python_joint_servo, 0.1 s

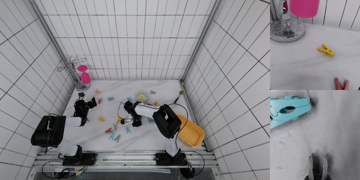R joints 44 110 71 -53 0 -53, 240 -75 21, -2 -2 -100, 99 12 -2, 16. L joints -1 91 27 45 -10 -8, 412 321 118, 94 14 -31, 17 -98 8, 92. Camera -134 -63 887, 64 0 -77, 0 -100 0
right.servo_j([0.762, 1.919, 1.235, -0.918, -0.007, -0.929])
right.gripper.move(0.016)
left.servo_j([-0.025, 1.582, 0.466, 0.792, -0.170, -0.132])
left.gripper.move(0.092)

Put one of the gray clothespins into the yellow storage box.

right.servo_j([0.732, 1.788, 1.300, -1.091, 0.004, -0.860])
right.gripper.move(0.000)
